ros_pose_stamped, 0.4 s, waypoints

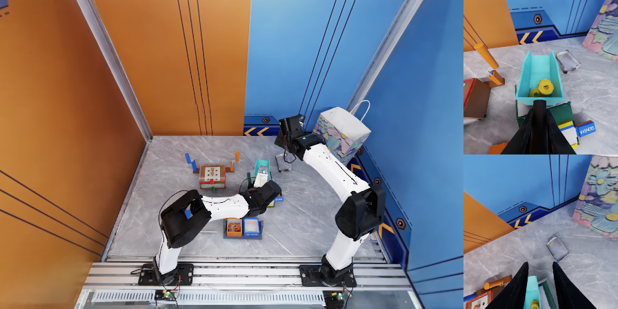R 482 -180 262, 76 -12 -64, -34 -91 -23, 35. L 345 -69 124, 85 -16 -51, -20 -98 -3, 18. Camera -124 54 879, 64 1 -76, 1 -100 0
right_pose: {position: {x: 0.4824, y: -0.1797, z: 0.2622}, orientation: {x: -0.882, y: 0.208, z: -0.422, w: 0.030}}
right_gripper: {position: 0.0354}
left_pose: {position: {x: 0.3450, y: -0.0685, z: 0.1235}, orientation: {x: 0.863, y: -0.094, z: 0.496, w: 0.039}}
left_gripper: {position: 0.0176}

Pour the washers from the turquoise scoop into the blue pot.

right_pose: {position: {x: 0.4823, y: -0.1800, z: 0.2623}, orientation: {x: -0.880, y: 0.209, z: -0.425, w: 0.031}}
right_gripper: {position: 0.0358}
left_pose: {position: {x: 0.2749, y: -0.0491, z: 0.1635}, orientation: {x: 0.860, y: -0.087, z: 0.501, w: 0.048}}
left_gripper: {position: 0.0000}
